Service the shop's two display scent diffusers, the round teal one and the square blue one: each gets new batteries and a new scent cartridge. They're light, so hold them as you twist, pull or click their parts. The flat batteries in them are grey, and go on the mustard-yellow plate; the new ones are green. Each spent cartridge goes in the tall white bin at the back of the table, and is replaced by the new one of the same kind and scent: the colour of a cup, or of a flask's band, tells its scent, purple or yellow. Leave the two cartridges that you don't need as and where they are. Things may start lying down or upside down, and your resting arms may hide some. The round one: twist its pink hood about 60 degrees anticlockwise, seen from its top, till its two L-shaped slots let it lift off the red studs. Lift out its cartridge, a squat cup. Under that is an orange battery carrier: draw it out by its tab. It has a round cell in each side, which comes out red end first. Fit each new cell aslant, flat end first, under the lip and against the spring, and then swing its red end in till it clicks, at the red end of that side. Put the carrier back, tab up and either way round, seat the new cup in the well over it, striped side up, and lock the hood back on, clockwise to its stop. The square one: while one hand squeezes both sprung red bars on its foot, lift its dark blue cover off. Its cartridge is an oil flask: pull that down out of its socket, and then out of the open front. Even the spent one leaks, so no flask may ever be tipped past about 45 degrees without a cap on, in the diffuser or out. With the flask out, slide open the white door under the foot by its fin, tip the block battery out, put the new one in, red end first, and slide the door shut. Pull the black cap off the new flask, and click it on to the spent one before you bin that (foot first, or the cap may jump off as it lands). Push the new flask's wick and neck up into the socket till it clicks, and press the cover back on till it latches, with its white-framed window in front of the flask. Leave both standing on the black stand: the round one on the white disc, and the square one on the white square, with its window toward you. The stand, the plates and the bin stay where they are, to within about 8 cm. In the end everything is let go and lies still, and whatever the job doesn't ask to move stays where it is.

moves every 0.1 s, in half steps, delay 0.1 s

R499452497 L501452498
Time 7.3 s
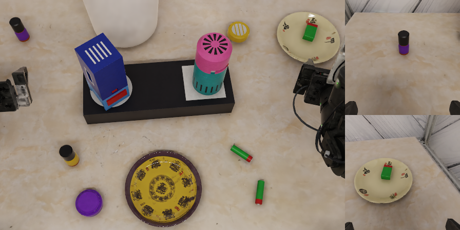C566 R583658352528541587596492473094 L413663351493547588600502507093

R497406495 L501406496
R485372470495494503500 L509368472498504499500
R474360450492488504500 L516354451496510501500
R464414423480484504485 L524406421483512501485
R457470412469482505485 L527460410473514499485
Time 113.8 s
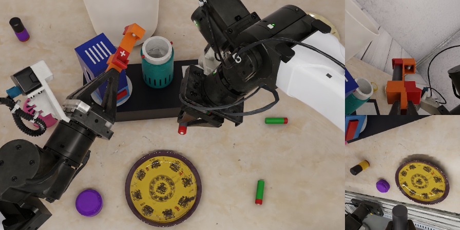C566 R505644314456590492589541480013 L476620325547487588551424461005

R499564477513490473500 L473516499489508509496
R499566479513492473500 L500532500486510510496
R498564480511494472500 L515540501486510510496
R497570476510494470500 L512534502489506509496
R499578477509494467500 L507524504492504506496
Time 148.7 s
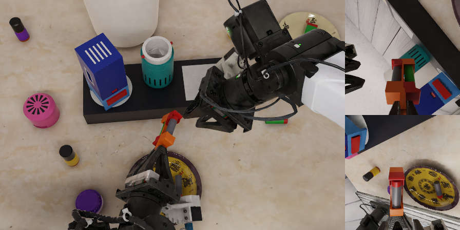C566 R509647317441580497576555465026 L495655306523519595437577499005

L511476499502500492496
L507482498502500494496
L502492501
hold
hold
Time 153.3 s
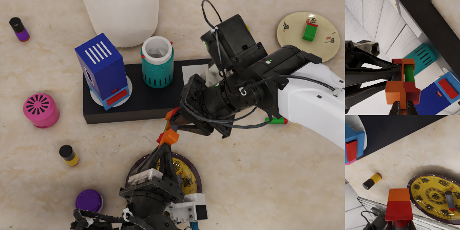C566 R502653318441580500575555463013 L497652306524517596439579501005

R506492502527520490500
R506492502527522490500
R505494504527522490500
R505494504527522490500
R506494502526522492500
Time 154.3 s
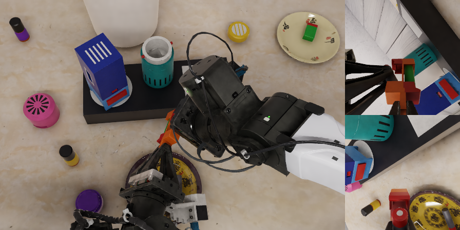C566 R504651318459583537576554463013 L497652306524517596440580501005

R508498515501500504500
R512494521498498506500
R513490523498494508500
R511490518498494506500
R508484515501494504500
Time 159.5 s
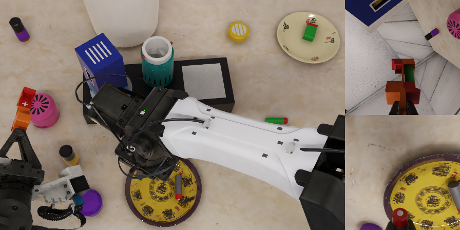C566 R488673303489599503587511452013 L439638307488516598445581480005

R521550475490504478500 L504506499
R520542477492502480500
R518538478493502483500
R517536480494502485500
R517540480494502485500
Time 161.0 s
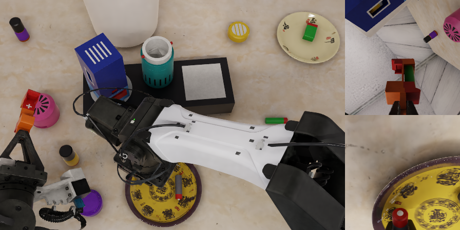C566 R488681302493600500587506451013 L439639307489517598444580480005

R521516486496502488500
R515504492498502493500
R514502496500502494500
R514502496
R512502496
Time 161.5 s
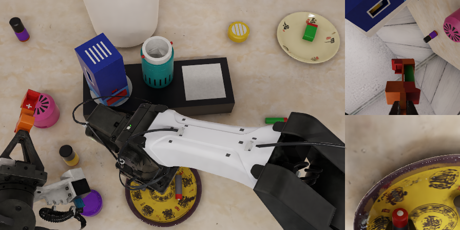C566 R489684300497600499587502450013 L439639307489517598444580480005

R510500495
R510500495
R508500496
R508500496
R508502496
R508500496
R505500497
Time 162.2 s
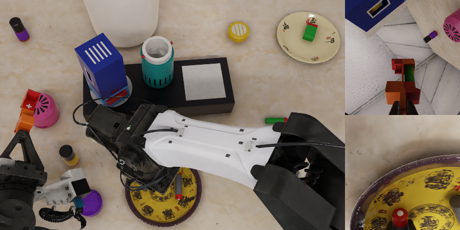C566 R490684300499600499587501450013 L439639307489517598444580480005

R505500497
hold
hold
hold
hold
R498500499499500502514
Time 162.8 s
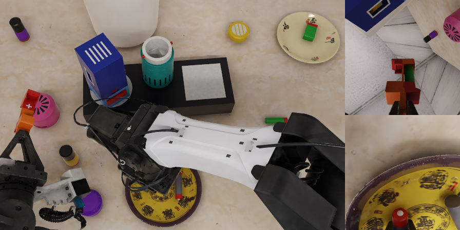C566 R491684300500600498587500450013 L439639307489517598444580480005

R497500501499500502514
R495498503499500502509
R482494509502500507500
R482494509502500507500
R482494509502500507500
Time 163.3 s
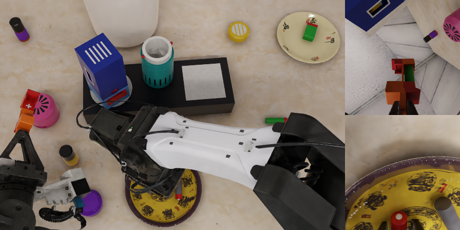C566 R493685298502600497587496450026 L439639307489517598444580480005

R482474509502500507500
R484454510502500507500
R485438508502500507500
R491428503
R493440502503500505500
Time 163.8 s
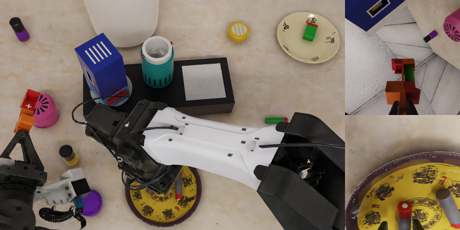C566 R492681299502600497587496450026 L439639307489517598444580480005

R493452502502500507500
R495468503502500507500
R495476503502500507500
R491478503504500508500
R488478504504500508500
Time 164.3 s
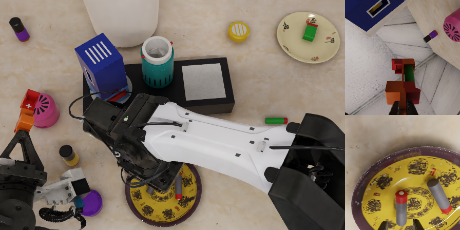C566 R492677299503600497586495450026 L439639307489517598444580480005

R490480505504500508500
R491484503502500507500
R492492504
R495498503
R496500501
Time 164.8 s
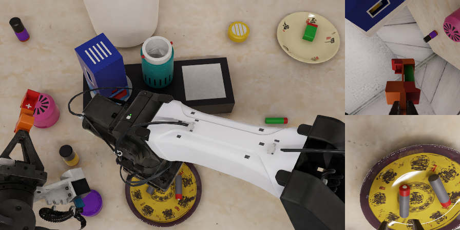C566 R491674299500600498587499450026 L439639307489517598444580480005

R496502501
R496502501
R497502501
R497502501
hold
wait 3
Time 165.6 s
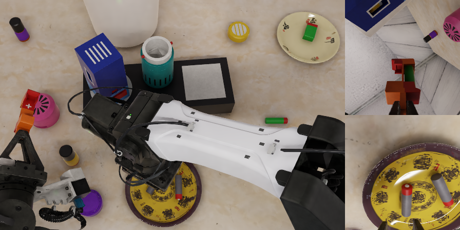C566 R491674300499600498587500450026 L439639307489517598444580480005

R527502513501512498500
R554502526501524498500
R568502529499528497500
R583504536499536497500
R583504536501538498500
R575508529499534497500
R576508531499536497500
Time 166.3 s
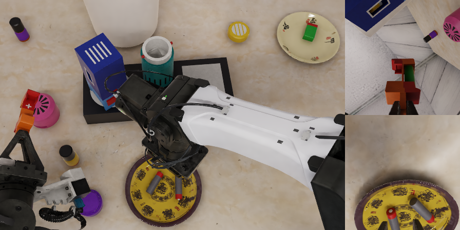C566 R503674306499600498577500436026 L439639307489517598444580480005

R577508534501536498500
R575508527499534497500
R579506528499536497506
R580506531499536497506
R575508527499534497500
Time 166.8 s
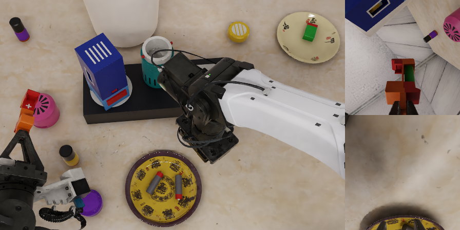C566 R517674313498600499561500421030 L439639307489517598444580480005

R580510526499536497500
R580510526499536497500
R576510525497534497500
R578508526497536497500
R580508526497536497500
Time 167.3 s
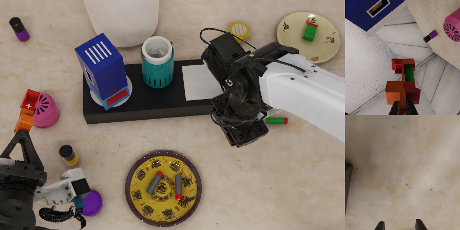C566 R532674321497600500542501409032 L439639307489517598444580480005

R575508521497534497500
R577508521497534497500
R573508520497534497500
R572508519497532497500
R551508512497524497500
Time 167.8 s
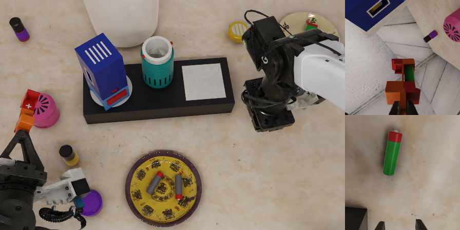C566 R546674328497600500521501402032 L439639307489517598444580480005

R541508509497520497500
R535508509497518497500
R536508512497518497500
R535508514497518497500
R530510510497516497500
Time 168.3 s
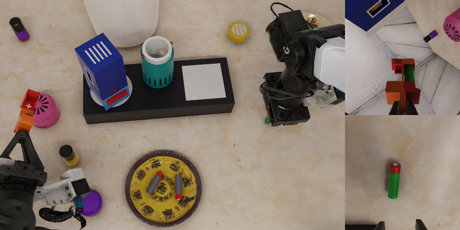C566 R553674330497600501511501401032 L439639307489517598444580480005

R525514506494514498500
R524516504492512498500
R523516506492512498500
R524514504494512498500
R519516500492510498500
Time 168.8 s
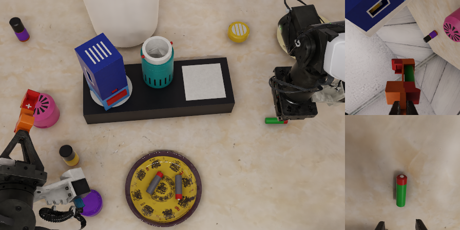C566 R557673333497600502505502400032 L439639307489517598444580480005

R514516496492508498500
R508516494492506498500
R508516494492506498500
R506516494492506498500
R506514494492506498500
R506512494494504498500
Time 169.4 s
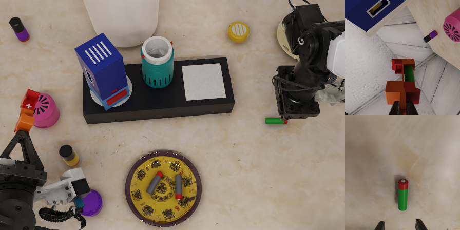C566 R559674333497600501502502400032 L439639307489517598444580480005

R506506496
R506502496
R503502497
R501502496
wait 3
R501516498
R498532499
R498530499
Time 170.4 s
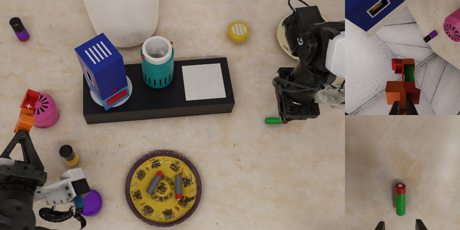C566 R560675333497600500500500400032 L439639307489517598444580480005

R496536499
R496534501
R496534501
R496528501
R497524503
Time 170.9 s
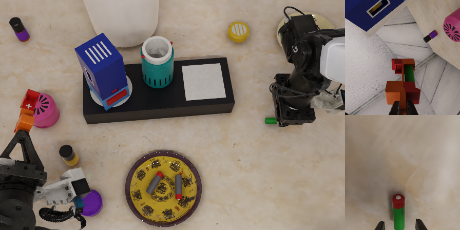C566 R560680332498600498500498400032 L439639307489517598444580480005

R497522503
R497524501
R496528499
R496528499
R496522499
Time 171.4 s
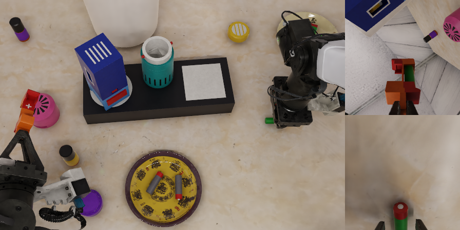C566 R560684333498600499500499400032 L439639307489517598444580480005

R496514499
R496510499
R497508497
R497508497
R499508497
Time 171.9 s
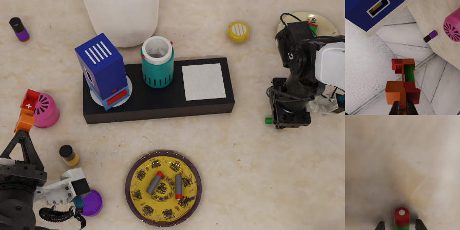C566 R560685333498600499500499400032 L439639307489517598444580480005

R499506497
hold
hold
hold
hold
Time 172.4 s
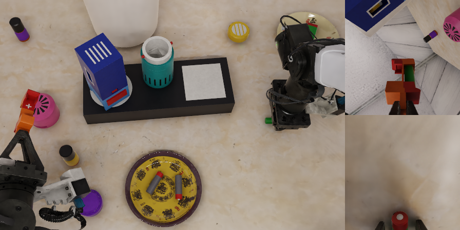C566 R560686333498600500500500400032 L439639307489517598444580480005

hold
hold
R501500498498502499469
R501500498498502499469
R501500498498502499488
R501500498498500499489
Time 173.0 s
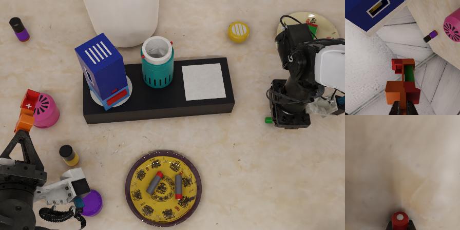C566 R560686333498600500499500400013 L439639307489517598444580480005

R500500500500500500489
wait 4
R501478498 L530498504496510499496
R501456498 L561496507491520497496
R500444500 L575492510490526492496
R480428504508492501490 L589478512490530484496
R461418502516482503490 L597472513490532478496
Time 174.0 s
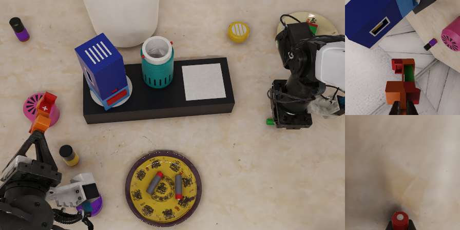C566 R560684332498600496499496400013 L446641308495522597438576480005

R453420497517478506490 L595472512490530478496
R442422496519474506490 L599478512490532478496
R439426495519470506490 L602480510489534475496
R438432496519470506490 L596480508490532478496
R434428497520466509490 L602482510491534476496
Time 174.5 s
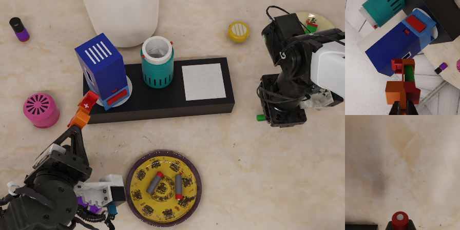C566 R551674329497600503513504401013 L461642310513531594438576483005

R433426499522466509490 L604486511490534478496
R437428500522468509490 L597484511490532478496
R433424499524468510490 L601486512490532478496
R431424498523466512490 L601488514490534478496
R433426499523468512490 L597492513492532479496
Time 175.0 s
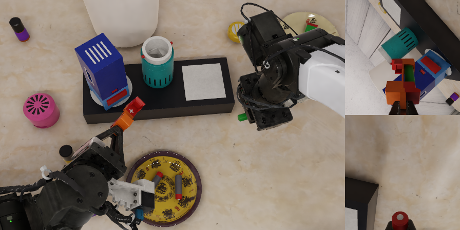C566 R539665327493599511532512406013 L478646311531539586438578487005

R433424499523466512490 L599496514492532479496
R433424499523466512490 L599496512492532479496
R435426500523468512490 L596492515492532479496
R451436503520476511490 L574482512496524480496
R469450505516484509490 L564478510498522480496
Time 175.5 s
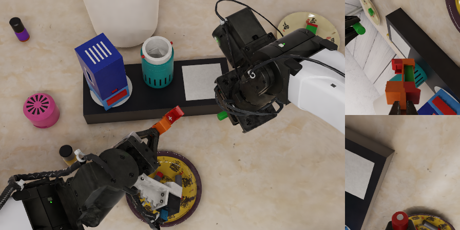C566 R527656325487598517548521415013 L493652313547546576439579490005

R485460508512492508490 L558478509499520483496
R487464508512494508490 L555482512499518485496
R487464508512494508490 L549484512499516485496
R486464510512494508490 L542482512501512485496
R486464510512494508490 L537480510500512487496
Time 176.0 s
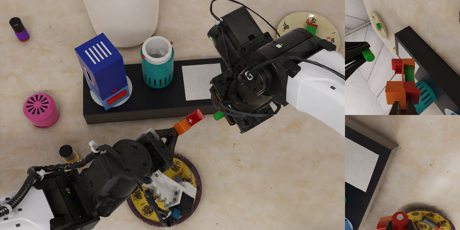C566 R526655325487598518551522417013 L501654313554546570441581492005

R487468508512496508490 L535478509500510487496
R489478507509496505490 L534478511500510487496
R495492503 L534480511500510487496
R497500503 L530482512501508490496
R499504504 L522480509501506490496
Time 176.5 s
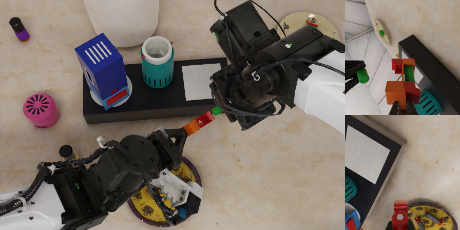C566 R525651325484596522552528419013 L505655313558547566443582493005

R499504504 L518476510503504491496
R499504504 L516476509503504491496
R499504502 L515476511503504491496
L513476511503504491496
L512480508502502492496
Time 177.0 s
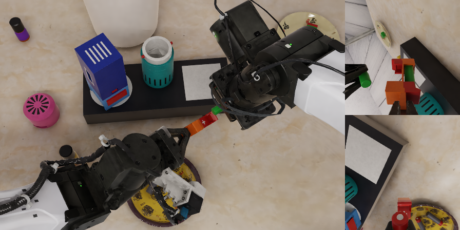C566 R525650326483596523552528420013 L507655314560546565444583494005

L507488504
R500504500 L504496501
R501504498
R501504498
R501504498
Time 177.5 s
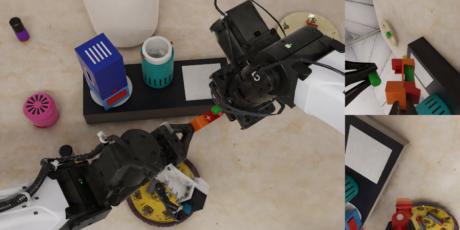C566 R525650326483596523552529420013 L508653315562543565446584495005

R501504498
R501504498
R497512497496500501490
R492518493
R490522491
R489522488495502503490
R493520489495502503490
R492520491
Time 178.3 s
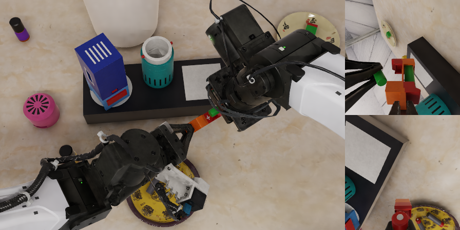C566 R523653326483596522553528420013 L508653315562543565446584495005

R490522491
R489524490
R490522491
R494516492
R498512493
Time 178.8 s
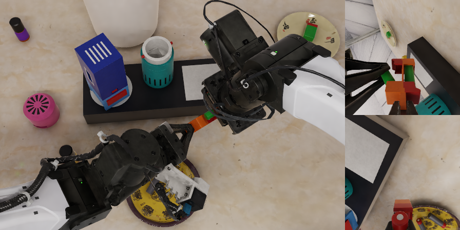C566 R522655325482596522552528419013 L508653315562543565446584495005

R501510492
R501510492
R501510490
R501508492
R502504494
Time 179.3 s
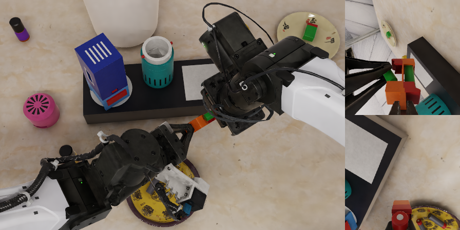C566 R522656325482596521552527419013 L508653315562543565446584495005

R501502498
hold
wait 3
R500494500501500496490
R499490502
R497494501
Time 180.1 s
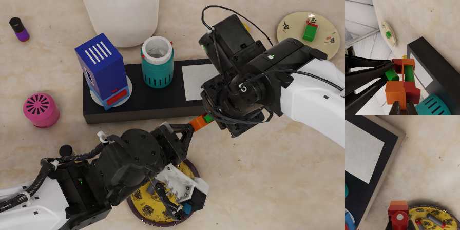C566 R521656324482596520552527419013 L508653315562543565446584495005

R495498503
R491496501
R491494497501500496490
R489490496501500498490
R492488498
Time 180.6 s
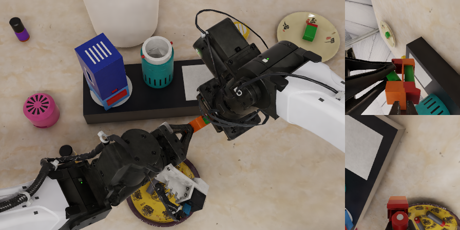C566 R520657323482596520552526419013 L508653315562544565446584495005

R490488499496498507490 L502496501
R484486497491494516490 L502496501
R484488497492494516490 L502496501
R485488495494492513490 L502496501
R487488496495492509490 L502496501
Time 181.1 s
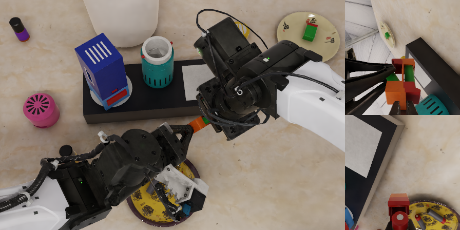C566 R519657322480596518551526418013 L508653314562544565446584495005

R491488497496494507490 L502496501
R492488498498494506490 L502496501
R492488498498494506490 L502496501
R492488499499496504490 L502496501
R493490502 L502496501
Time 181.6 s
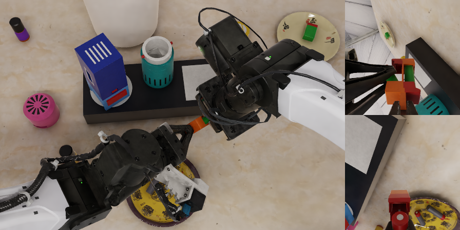C566 R518656322477596516552526419013 L508653314562544565446584495005

R496492501
R496498499
R496500499
R496500499
R496500499
R496500499
R496500499
R496500499
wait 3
R496500499495496509490
R496502499491494516490
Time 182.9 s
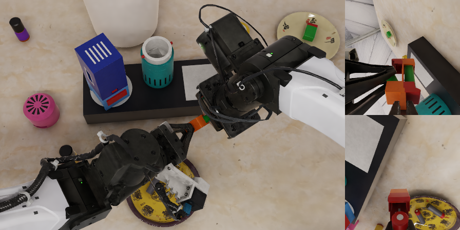C566 R518655322477596516553526419013 L508653315562543565447584495005

R494504498486492523490
R492506498485490527490
R492508498485488527490 L498504499
R492510498485488527490 L498506499
R492512498486488525490 L499506497
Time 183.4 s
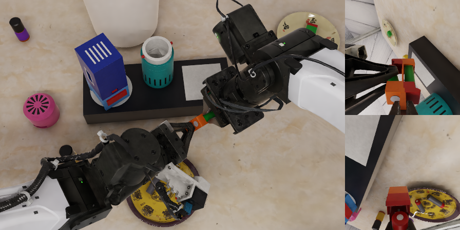C566 R518656322463593506552525418013 L508652315562543566447585496005

R492512498486488525490 L499506497
R494514498488488523490 L499506497
R494512498488490523490
R496512499488490523490
R496512499488490523490
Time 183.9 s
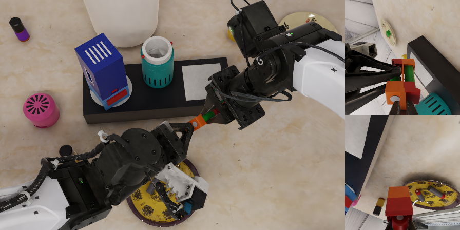C566 R516657322450586495552525419013 L508653315562543566446584495005

R499512497491492516490
R501508498495496509490
R503506499
R503504499 L503496499
R503504499 L503496499
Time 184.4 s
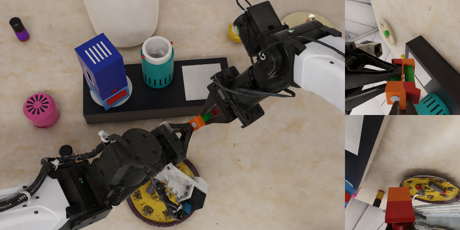C566 R516658322444582489553526419013 L507653315561544566445584495005

R503504499 L503496499
R503504499
R503504499 L503498499
R503506499
R503506499
R503506499
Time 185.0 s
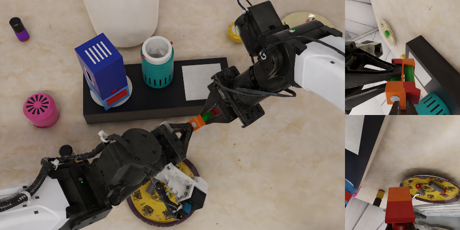C566 R516658322443581489553526419013 L507653315561544566445584495005

R503504499 L503496499
L503496499
L503494499
L502494501
L502494501
R500500500500500500515 L502494501
R500500500500500500515 L502494501
R500500500500500500512 L501494503
